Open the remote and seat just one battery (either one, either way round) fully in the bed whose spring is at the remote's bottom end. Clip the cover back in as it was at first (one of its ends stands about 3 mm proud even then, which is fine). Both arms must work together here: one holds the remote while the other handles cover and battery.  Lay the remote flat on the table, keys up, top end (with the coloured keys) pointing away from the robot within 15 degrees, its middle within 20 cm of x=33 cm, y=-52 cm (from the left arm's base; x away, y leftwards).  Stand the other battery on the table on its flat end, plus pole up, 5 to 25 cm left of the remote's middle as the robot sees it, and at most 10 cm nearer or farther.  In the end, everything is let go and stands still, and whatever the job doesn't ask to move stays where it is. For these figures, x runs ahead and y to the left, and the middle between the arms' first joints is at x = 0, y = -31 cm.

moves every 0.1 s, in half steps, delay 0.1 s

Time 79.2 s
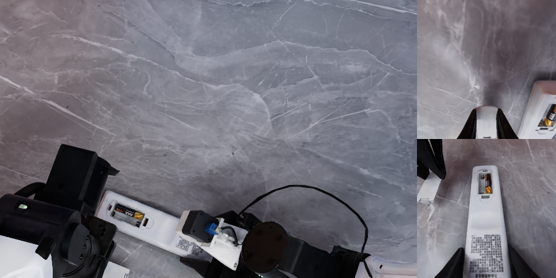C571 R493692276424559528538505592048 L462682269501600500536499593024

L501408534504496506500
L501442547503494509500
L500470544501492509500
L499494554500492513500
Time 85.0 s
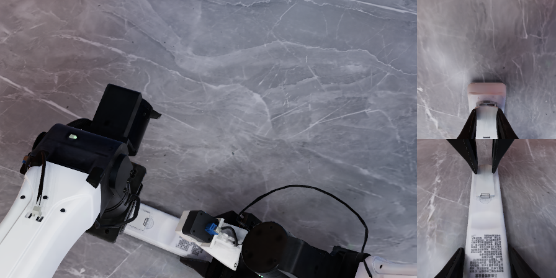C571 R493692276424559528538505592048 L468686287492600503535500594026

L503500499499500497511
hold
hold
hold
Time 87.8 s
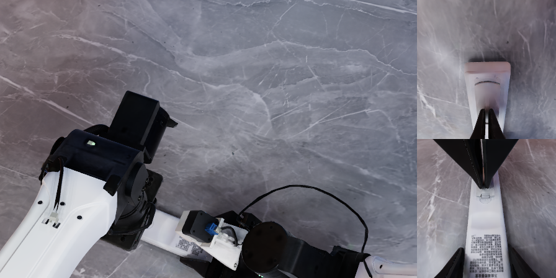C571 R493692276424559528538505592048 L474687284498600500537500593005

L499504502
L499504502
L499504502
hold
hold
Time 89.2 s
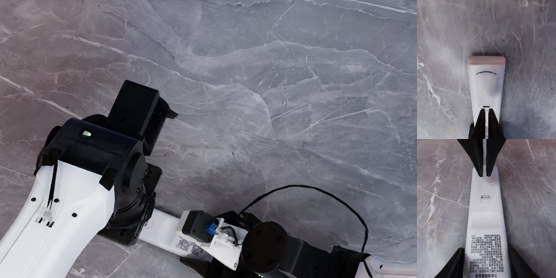C571 R493692276424559528538505592048 L475680284498600501536500593005

R497456503494502500490 L457408477532540504500
R491436508487504500490 L451414488538546506500
R480424516474512502490 L451428502542548508540
R474424521462516500490 L454438512546548509540
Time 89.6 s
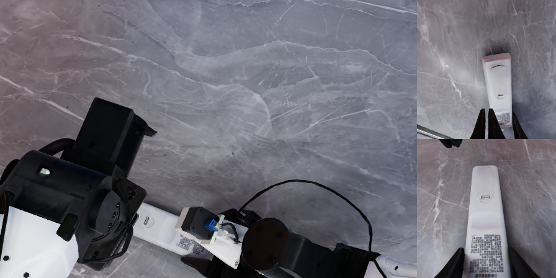C571 R493687276425560528539507592048 L470670279499599510550491586014

R479440518453520497490 L458442518547550510540
R487454515446520492490 L463442523549550510527
R492460510441520493490 L467442529551550511518
R492458510441520495490 L470442534551550511505
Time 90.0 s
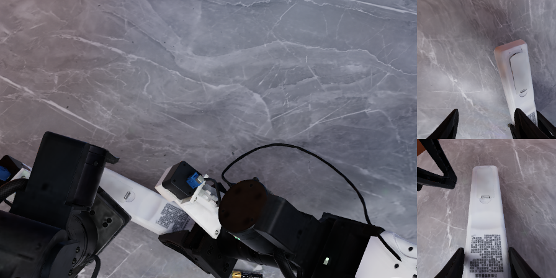C571 R487675281427564522548527583048 L463666277501596528570479569071

R491456509441520495490 L473444535553550511500
R489458507441520495490 L477444539553550511500
R489464507441520495490 L480444540554550510500
R494474506439520494490 L485442544554552508500
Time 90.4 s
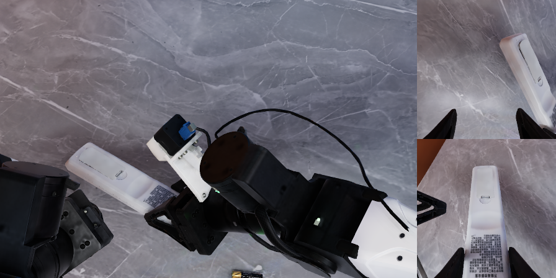C571 R484665285427568513556547568048 L458664277504590543583473549071

R496478505437518492490 L489442545556552508500
R496476505437518494490 L494442544558552509500
R494472506439518494490 L497442546558554509500
R494472504438516496490 L499438548560554510500
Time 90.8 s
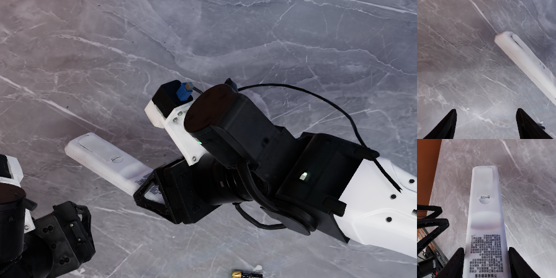C571 R482661288429571503563560549048 L456663278511584553591470528071

R495474503438516496490 L498436550562554510500
R495476503438516496490 L501436547564554511500
R496476501438516496490 L502434545563556513500
R495476503438516496490 L504430546565556513500
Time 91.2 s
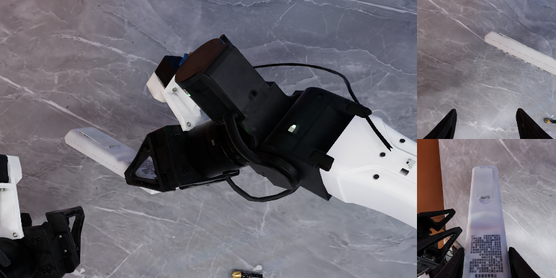C571 R480657292429570491567571523048 L453664281523574563595470500071

R495476503437516498490 L504428546565556513500
R495476503435516497490 L505430542568556512500
R496478501435514497490 L506434540565556513500
R496476501435514497490 L505438535564558515500
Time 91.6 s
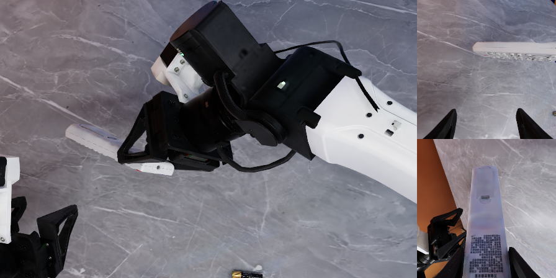C571 R478653295428566480568573497048 L452662284536562569593475475071

R496478499435514497490 L506442534563558515500
R498478499435514497490 L507444530564558515500
R498478499435514497490 L506446525564558515500
R497478501435514499490 L508448522564558517500
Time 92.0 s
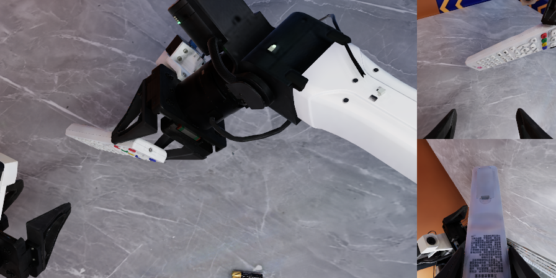C571 R476651298426560471567569472048 L451661287550552570586484451071

R496478501433514499490 L505446516564558517500
R496478501433514499490 L504446514564558517500
R493476502433514499490 L503440516564556517500
R495476503433514499490 L504436520566556518500
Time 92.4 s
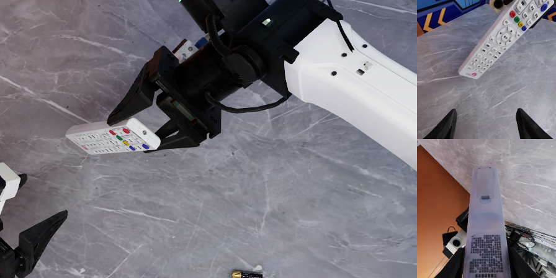C571 R475649301423552463563558449048 L450663287563543564573496431071

R495476503433514499490 L512438527560548516500
R494478504433514499490 L520450530549540512500
R496480499447510501490 L518456523537528508500
R494480500457506502490 L520460523530520506500
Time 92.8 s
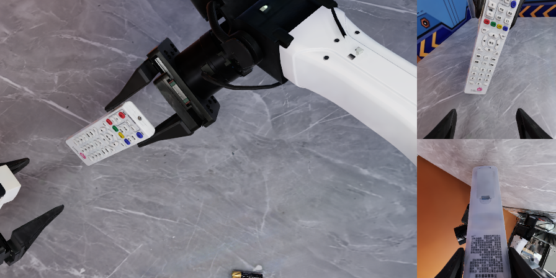C571 R474648303420544458559541430048 L451662290571537560560511421071

R494478498465504505490 L520458523526514504500
R496484499467502504490 L522458528524512504500
R497486501470502502490 L519458532524510504500
R499490502472502503490 L515458532522508503500
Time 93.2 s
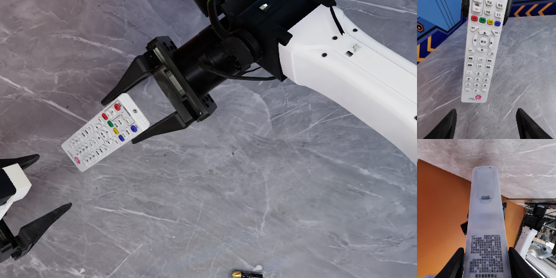C571 R473646303419539457556532424048 L454662291573537557557513419071

R499490502473502504490 L510458533522506503500
R499486502473502504490 L509460535520504503500
R501490498478500503490 L506460532520504503500
R501496496480498502490 L501460528520502504500
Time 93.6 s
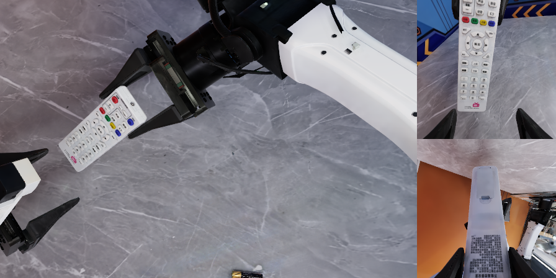C571 R472644305417535457553527420048 L456663293575536556555513418071

R504498495484498503490 L498458525520502504500
R504500493486496504490 L496458524520502504500
R504500493487496502490 L497458522520502504500
R507502492487496502490 L497460522520502504500
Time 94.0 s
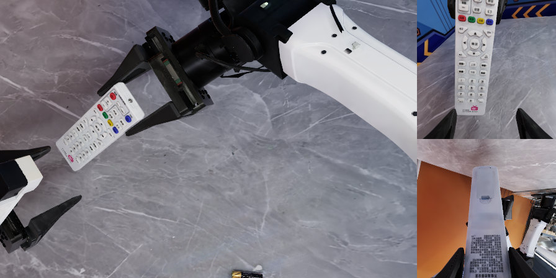C571 R472644305417534456553526419048 L456662294575536556555514418071

R507506492487496500490 L498466518518502504500
R504504493490498499490 L501476511514502503500
R504504493492498497490 L501484504508502501500
R502504494 L502488501
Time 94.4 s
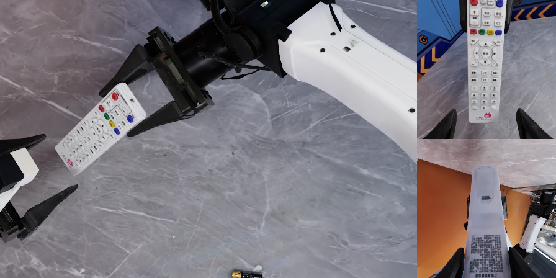C571 R472644304417531454554523419048 L455659296574533558555520419071

R501504496 L503492499
L503492499
L503494497
L503494497
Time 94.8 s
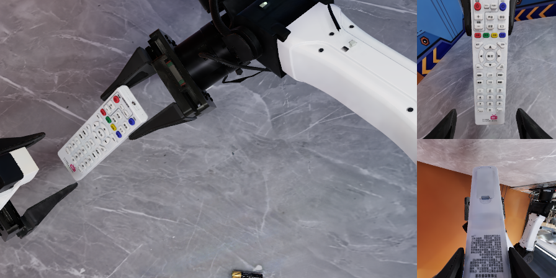C571 R473644304417531453554521419048 L455658296574533559555520419071

L501494496
L501494496
L501494496
L501496498
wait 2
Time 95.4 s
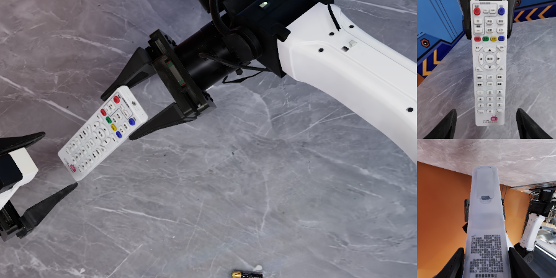C571 R473644304417531453554521419048 L456657296575532558554521419071

hold
L511504506501498498500
L521508511503498497500
L535512520506496496500
L542524525504494493500
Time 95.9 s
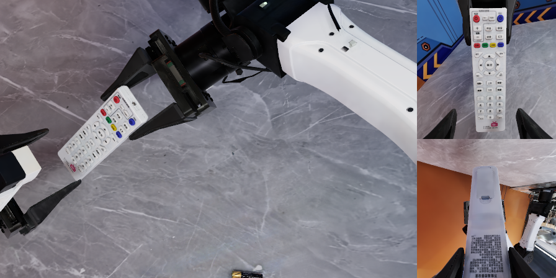C571 R473644304417531453554521419048 L459655297576529558553524419071

L535536527500492494500
L523542531497488497500
L508540526494486498500
L501536522494486500500
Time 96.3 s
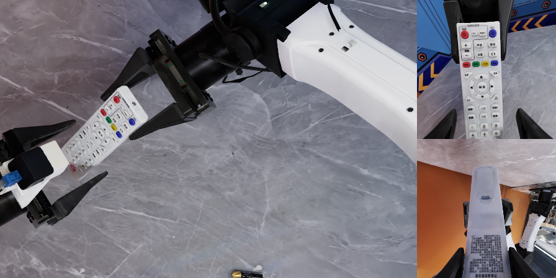C571 R473644304417531453554521419048 L466656300578524558553525419071

L495534515494488500500
L492538510491490501500
L491538508491490501500
L491538508491490501500
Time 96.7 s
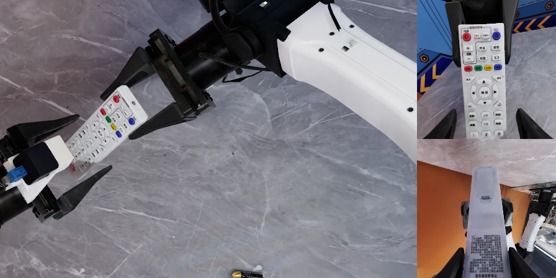C571 R473644304417531453554522419048 L466655301577524559554525419071

L491538508491490501500
L491538508491490501500
L492534504491492501500
L496522501493494502500
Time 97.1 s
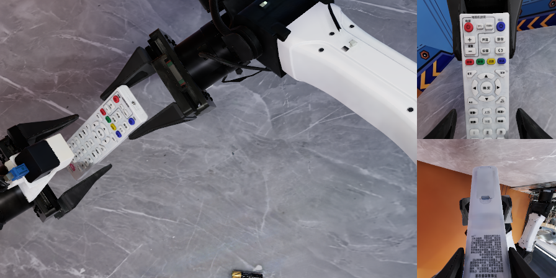C571 R473644304417531453554522419048 L465659302575526560556523420071

L497508501497498501460
L500502500500500500460
L503500499500500500460
L501500498500500500460
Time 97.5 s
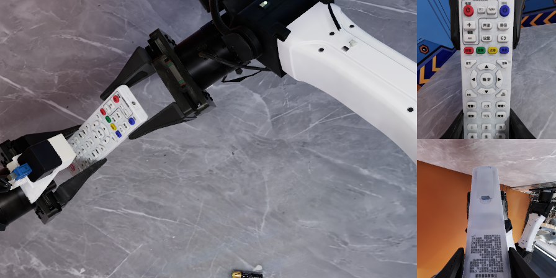C571 R473644304417531453554522419048 L465660302575526561557522421048

L501500498500500500460
L501500498500500500460
R500500500500502500529 L501500498
R500500500500502500529
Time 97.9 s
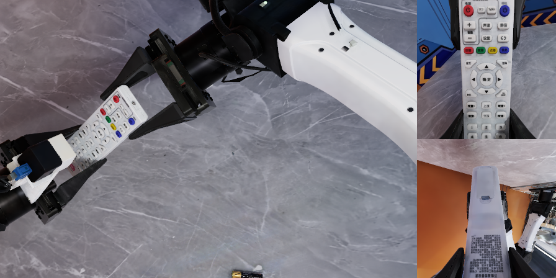C571 R473644304417531453554522419050 L465660302574526561557522421048

R500500500500502500525 L500500500
L501496503
R503504497 L501494503
R505504497 L501494503
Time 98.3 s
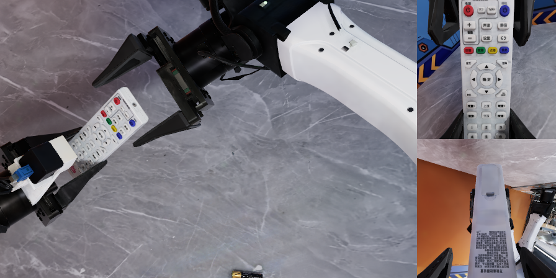C571 R472644305417530454554523419075 L465661302574527561557522421048

R505502497 L501494503
R519494506 L501494503
R534486513 L501494503
R556478527504500499500 L494498500496494501490
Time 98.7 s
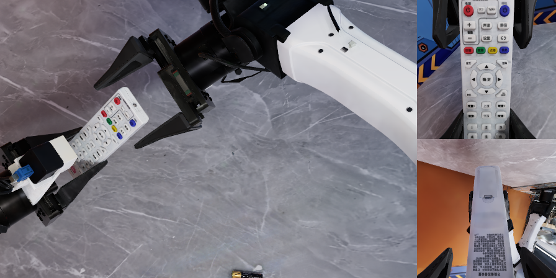C571 R474645305417531453554521418075 L465661302574527561557522421048

R573468541508498501500 L486502497487488500490
R557470532509496503500 L486502497487488500490
R546494520515494499500 L484506492478480501490
R538522506518492491500 L483504488472472501490
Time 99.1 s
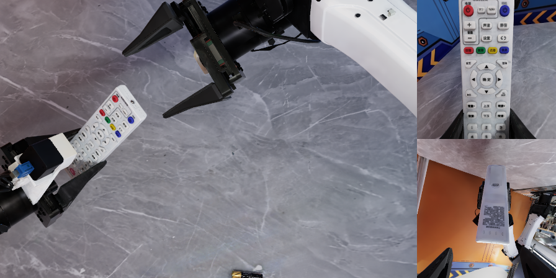C571 R482638312415533458551529419075 L464663302572530563560517422048

R533530509528492491500 L490504486467466504490
R533528520537492489500 L499510483463462504490
R535526527544494489500 L508520484458460505490
R538520532547494491500 L510526482456456504490
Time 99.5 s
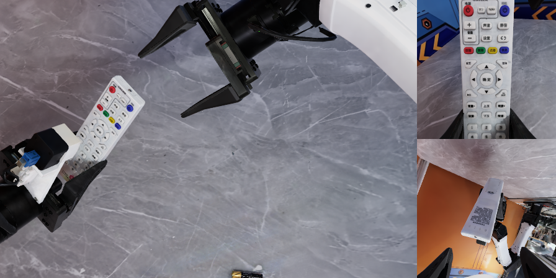C571 R487642314418543461555538426075 L465663301561542567572507430048

R538518532550494489500 L514526484456454506490
R539510528552494490500 L515522488458452507490
R540504526551494492500 L522514492460452508490
R540498526553494492500 L523502499464450507490
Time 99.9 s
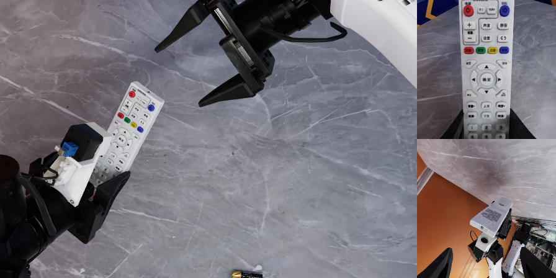C571 R491646318421553468559548435075 L471670298550557565581495442048

R539496530557494494500 L528496503468450508490
R537500534557494494500 L532500500467448510490
R537502535557492494500 L534510499465446511490
R533502539559492494500 L534522494460446512490
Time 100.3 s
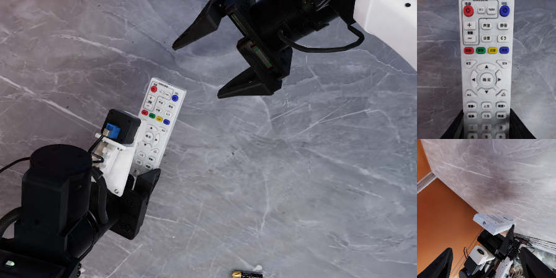C571 R497648322425563481563560450075 L482669298535570563592490461048

R535500539559494494500 L531532489458446513490
R535498539559494492500 L528532484460444514490
R534494543561494493500 L529528482461444515490
R531492546561494493500 L528526478461446516490
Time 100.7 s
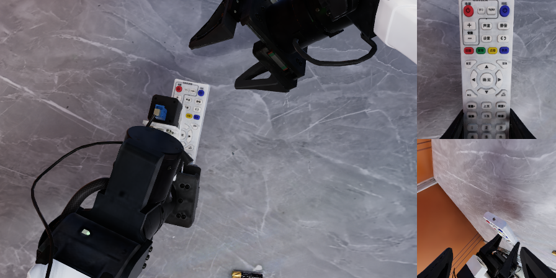C571 R503650325428569494566567467075 L494672298520582554598487483048

R531494546561494493500 L523526476461446516490
R533494547561494493500 L518528470460446518490
R529490546559494494500 L510532465460446518490
R527486545556494496500 L505534460461448521490
